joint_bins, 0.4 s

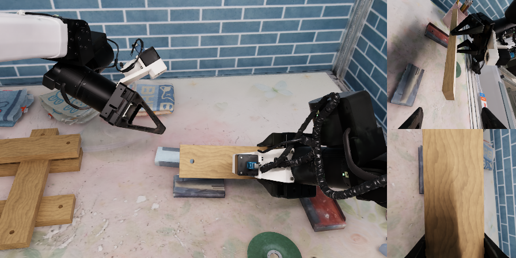R joints 28 58 29 -11 -5 -70, 269 -147 134, 64 44 -63, 71 -2 70, 58. L joints -18 114 91 -68 65 44, 306 43 184, -29 -86 -42, -74 -8 67, 67. Camera -124 1 561, 75 -4 -66, -3 -100 3

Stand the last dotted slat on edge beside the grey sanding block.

128 129 128 129 129 129 48 128 128 128 129 129 127 181
